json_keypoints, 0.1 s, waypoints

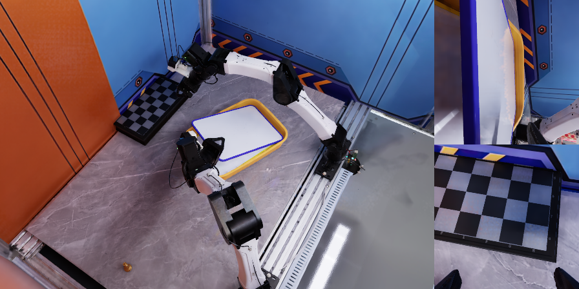R 621 -214 118, 61 12 -78, 18 -98 -1, 79. L 350 -53 129, 3 -93 -37, -16 -37 92, 36. Camera -39 547 1175, 31 -47 -83, -84 -54 -1
{"right": {"points": [548.0, -228.6, 211.9, 611.9, -165.0, 118.5, 630.0, -262.4, 117.1]}, "left": {"points": [346.1, 58.3, 172.7, 345.6, -63.7, 154.5, 354.8, -42.9, 102.9]}}

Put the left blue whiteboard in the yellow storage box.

{"right": {"points": [547.9, -229.0, 211.8, 611.9, -164.4, 118.8, 630.4, -262.9, 117.1]}, "left": {"points": [337.4, 54.4, 171.1, 343.6, -57.3, 117.2, 359.7, -16.0, 71.3]}}
